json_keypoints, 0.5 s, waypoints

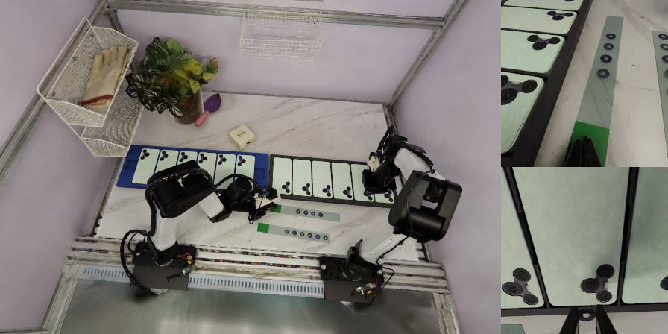R 270 -386 52, -3 0 -100, -6 -100 0, 13. L 196 -46 14, 16 -86 -48, -98 -17 -1, 2. Camera -158 34 919, 49 1 -87, 7 -100 2
{"right": {"points": [273.1, -386.1, 172.4, 270.7, -368.9, 52.5, 268.8, -402.2, 52.4]}, "left": {"points": [177.1, 57.5, 71.1, 185.4, -48.0, 13.5, 206.9, -44.2, 13.8]}}

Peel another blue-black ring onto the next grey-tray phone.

{"right": {"points": [278.0, -390.0, 181.2, 278.6, -376.4, 61.2, 277.1, -402.6, 61.1]}, "left": {"points": [175.1, 59.3, 67.4, 182.8, -44.2, 6.1, 204.2, -40.3, 6.0]}}
